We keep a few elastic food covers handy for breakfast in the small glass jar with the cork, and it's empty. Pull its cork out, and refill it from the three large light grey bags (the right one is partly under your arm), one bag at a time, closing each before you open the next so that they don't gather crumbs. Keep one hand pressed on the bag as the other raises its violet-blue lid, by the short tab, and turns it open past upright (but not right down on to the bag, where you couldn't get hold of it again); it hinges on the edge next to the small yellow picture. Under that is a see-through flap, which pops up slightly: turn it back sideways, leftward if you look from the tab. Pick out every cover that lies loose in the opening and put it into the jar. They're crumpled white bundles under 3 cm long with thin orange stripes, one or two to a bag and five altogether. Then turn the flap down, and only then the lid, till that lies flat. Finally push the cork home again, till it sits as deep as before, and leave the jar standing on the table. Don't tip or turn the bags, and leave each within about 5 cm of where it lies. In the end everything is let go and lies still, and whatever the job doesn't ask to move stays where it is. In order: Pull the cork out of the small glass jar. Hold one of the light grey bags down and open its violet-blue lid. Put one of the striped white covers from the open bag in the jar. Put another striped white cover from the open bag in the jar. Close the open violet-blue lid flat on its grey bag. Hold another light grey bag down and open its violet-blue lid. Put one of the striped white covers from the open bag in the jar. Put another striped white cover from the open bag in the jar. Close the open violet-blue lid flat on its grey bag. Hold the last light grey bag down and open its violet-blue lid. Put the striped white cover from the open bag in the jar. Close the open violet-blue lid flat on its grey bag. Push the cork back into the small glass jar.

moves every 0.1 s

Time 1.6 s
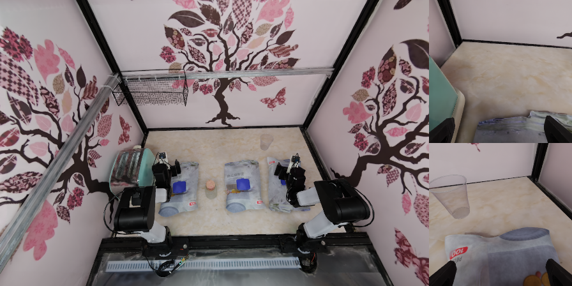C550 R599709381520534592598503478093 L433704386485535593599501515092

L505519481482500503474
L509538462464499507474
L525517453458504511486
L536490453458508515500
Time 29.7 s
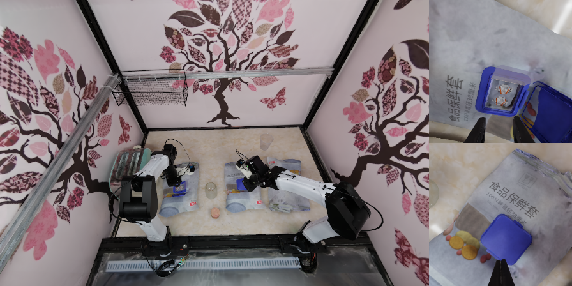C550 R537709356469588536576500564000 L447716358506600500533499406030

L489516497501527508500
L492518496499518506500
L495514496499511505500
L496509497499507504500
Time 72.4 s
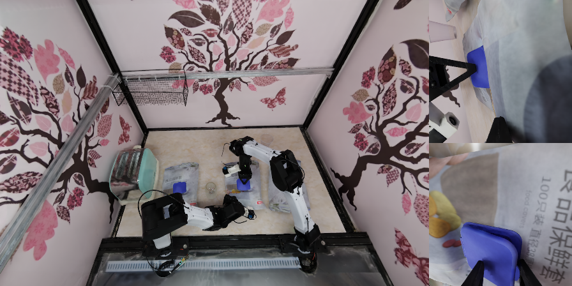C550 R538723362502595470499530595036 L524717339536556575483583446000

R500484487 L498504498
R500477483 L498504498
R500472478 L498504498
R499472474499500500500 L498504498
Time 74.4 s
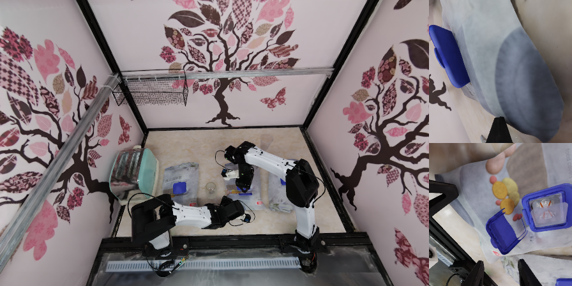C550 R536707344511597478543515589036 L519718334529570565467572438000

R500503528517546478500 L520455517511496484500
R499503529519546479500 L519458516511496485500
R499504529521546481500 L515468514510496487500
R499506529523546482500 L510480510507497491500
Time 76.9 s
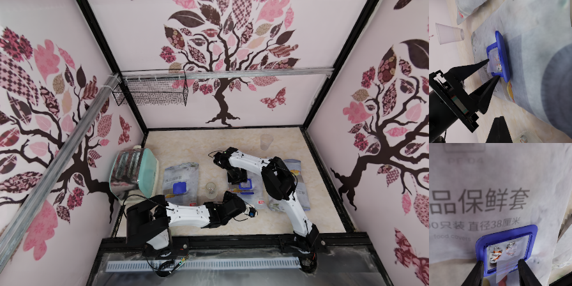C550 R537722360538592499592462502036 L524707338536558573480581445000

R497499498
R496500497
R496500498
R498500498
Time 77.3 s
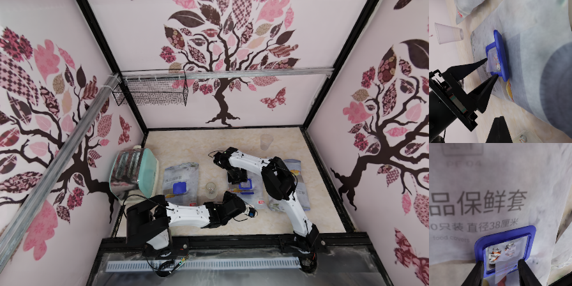C550 R537722361539592500592461501036 L524707338536558573480581445000

R498500498
R499501498
R499501498
R499501498
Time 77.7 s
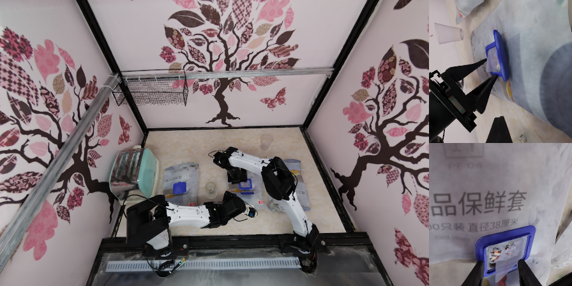C550 R537722361539592500592461501036 L524707338536558573480581445000

R499501498
R499501498
R499501498
R499501498
R498500498
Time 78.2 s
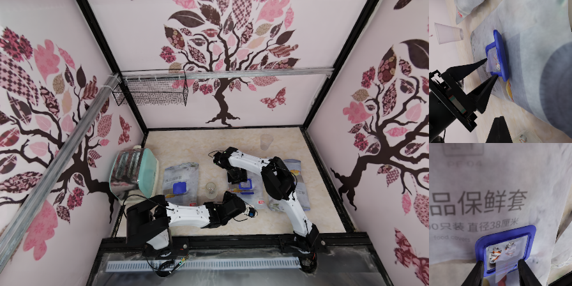C550 R537722361539592499592461501036 L524707338536558573480581445000

R506501499 L486504495493493496500
R514502500500499501500 L472509490486485492500
R519500500 L454506484481477486500
R521498498499499500500 L444500480478471481500
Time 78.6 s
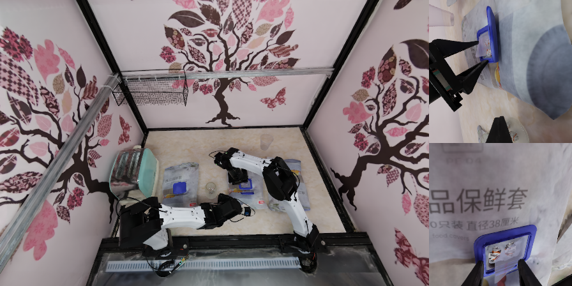C550 R537722360538593500593462502036 L517709336532563571489576436000

R522495499 L440496478477468479500
R520491500 L440496477476467478500
R517485502 L440501482476467479500
R514479503 L440505485475468481500
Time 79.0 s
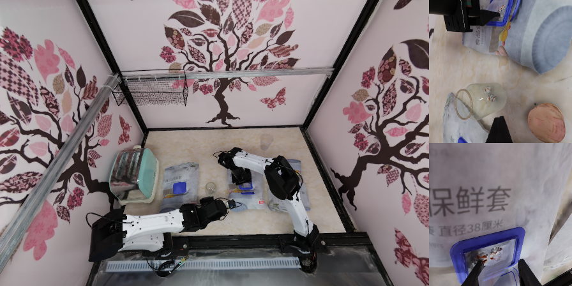C550 R542722360539592497592461502036 L498705330528571565533557424000

R517476504502498502500 L441508495476467482500
R520475504503498502500 L443509501476468482500
R524479503503498501500 L443510507478467482500
R525483503503498501500 L445509510479467482500
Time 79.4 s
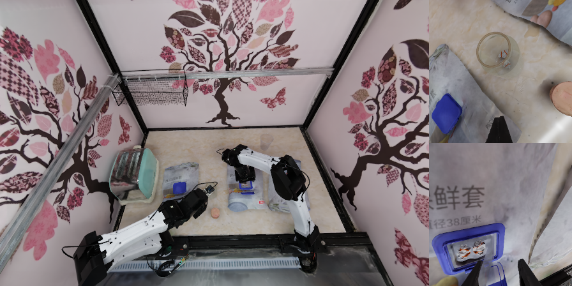C550 R547718360538592497592462502036 L478705334520578559570531436000

R525488499500497499500 L446508512481467482500
R525490496498496498500 L447507514483466482500
R508482500497488502500 L451506513486468484500
R493472504497480506500 L456503513489471486500
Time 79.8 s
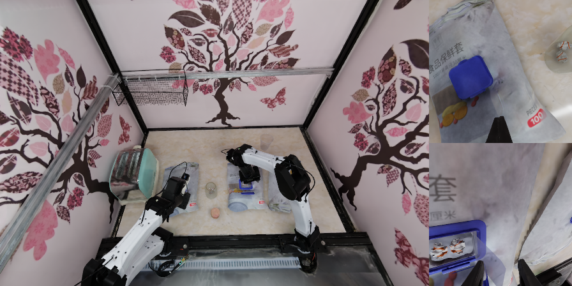C550 R552717358539592494592461508036 L457708339508585553595510469000

R483471505494469510491 L470500510492479489500
R479474505492461514491 L480495510496485492500
R480481500489454515494 L493492508499493494500
R480487498489450515500 L499491506501498496500
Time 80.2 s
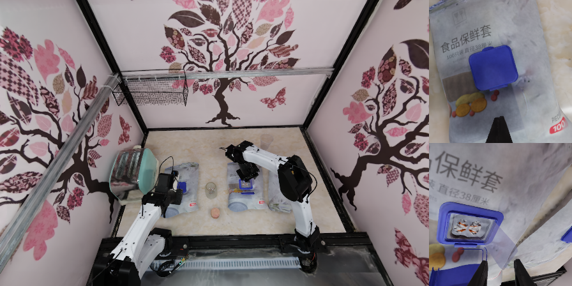C550 R547713360532594496589471537028 L449710341504588547599503486000

R479492501491448516500 L501491505
R480496502492447517500 L502491505
R482500502494446517500 L502491505
R483503504495445518500 L501491505
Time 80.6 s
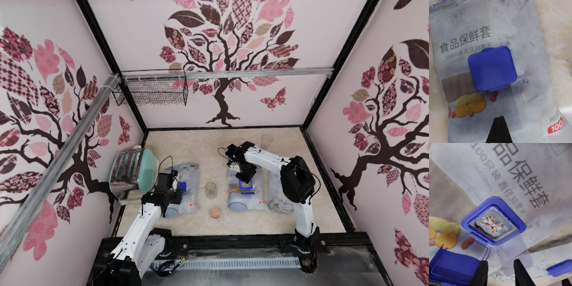C550 R542714359520598496559491580027 L450709341506588547599501486000

R485505505498447518500 L501492504
R485506506499448518500 L500496502
R489508506501456516500
R491509506502462515500
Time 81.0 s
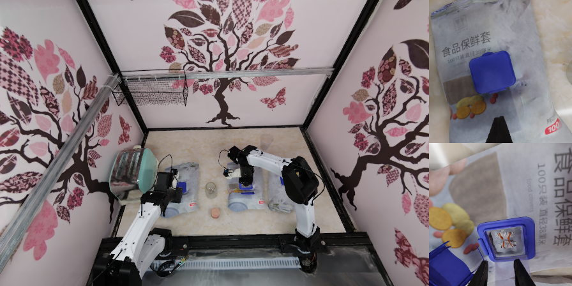C550 R540720357510599495518503598027 L450708342506587548599500486000

R494510504503474511500
R496509503502482509500
R495502504503490508500
R495497505503494507500
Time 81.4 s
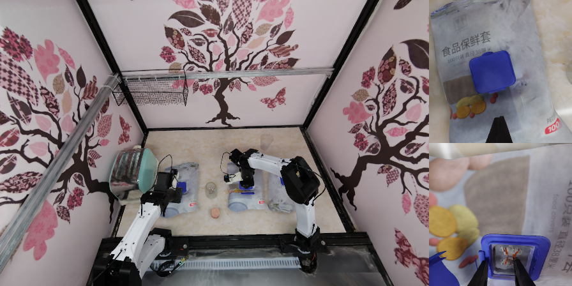C550 R540724357507600495501505600027 L450708342506587548599500486000

R496495505503496506500
R497494504503497505500
R498494503503498505500
R499494503502499505500
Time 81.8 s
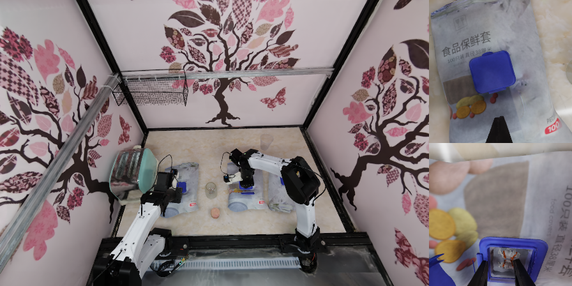C550 R540724357505600496499504600027 L450708342506587548599500486000

R499494503502499504500
R498494503502500503500
R498497501
hold
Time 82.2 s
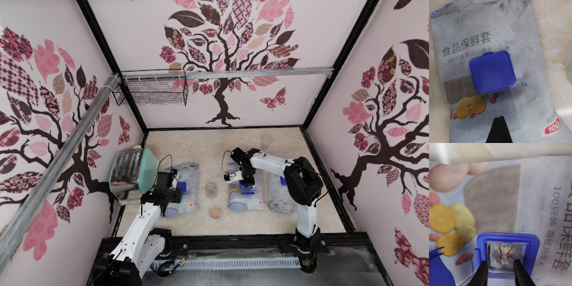C550 R539723358502600498498502600027 L450708342506587548599500486000

hold
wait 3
R497500504500502500500
R495499508501505500500
R495502507500505500500
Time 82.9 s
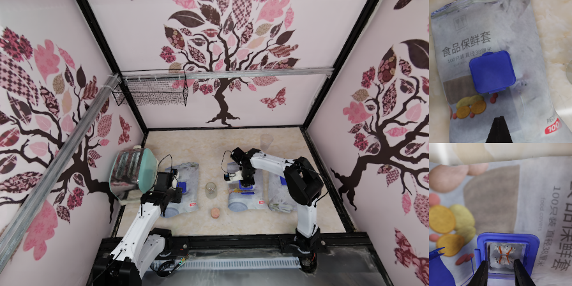C550 R539723358501600498499502600027 L450708342506587548599500486000

R496505505500504500500
R498508503499503499500
R499508502
R499508502498502498500
R499508502
R499508502
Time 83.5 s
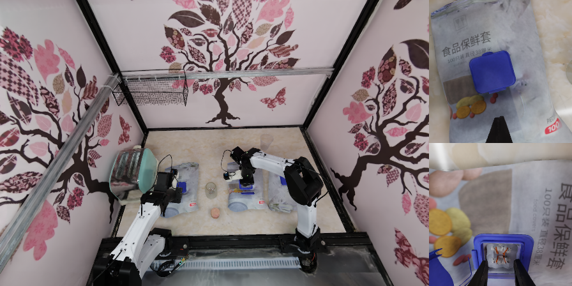C550 R538722359500600500500500600027 L450708342506587548599500486000

R499508502
R500506501
R500503500
hold
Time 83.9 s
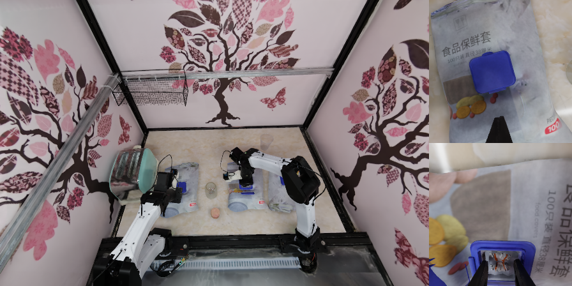C550 R538724360502600498502502600027 L450708342506587548599500486000

hold
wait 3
R498496499501499500500
R495492498501498501500
R496495498
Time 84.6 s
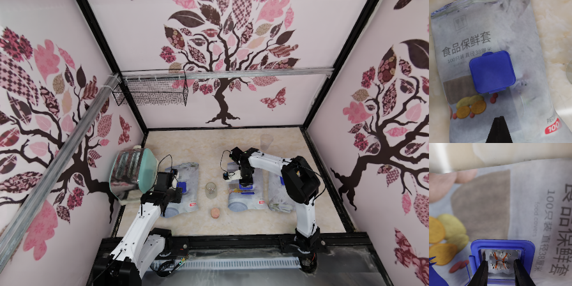C550 R538724360502600498502502600027 L450708342506587548599500486000

R498498498
R498499498
R498499498
R498499498
R498499498
R498499497
R499499498
